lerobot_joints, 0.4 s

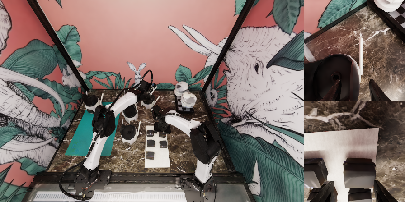R joints 38 109 78 -58 0 37, 276 -90 50, 0 1 -100, 0 -100 -1, 65. L joints -29 134 120 -35 2 4, 530 -3 118, 54 -36 -76, -56 -83 -1, 46. Camera -56 -34 795, 64 3 -77, 6 -100 1
{"right_j1.pos": 37.9, "right_j2.pos": 108.6, "right_j3.pos": 77.9, "right_j4.pos": -58.0, "right_j5.pos": -0.4, "right_j6.pos": 36.7, "right_grip.pos": 66, "left_j1.pos": -29.0, "left_j2.pos": 134.2, "left_j3.pos": 119.8, "left_j4.pos": -35.4, "left_j5.pos": 2.0, "left_j6.pos": 4.4, "left_grip.pos": 47}

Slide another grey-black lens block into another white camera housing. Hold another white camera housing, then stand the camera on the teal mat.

{"right_j1.pos": 37.5, "right_j2.pos": 109.0, "right_j3.pos": 76.4, "right_j4.pos": -57.3, "right_j5.pos": -0.1, "right_j6.pos": 37.3, "right_grip.pos": 67, "left_j1.pos": -29.1, "left_j2.pos": 136.8, "left_j3.pos": 121.9, "left_j4.pos": -34.9, "left_j5.pos": 2.0, "left_j6.pos": 4.4, "left_grip.pos": 47}
